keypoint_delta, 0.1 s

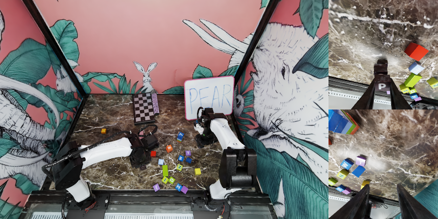R 223 790 378, 0 100 -1, 92 1 39, 59. L -118 827 283, 1 100 0, 93 -1 38, 29. Camera 895, 0 78 62, 100 0 0

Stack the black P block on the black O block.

R500500500496500498504500502 L499505499486501495506499503
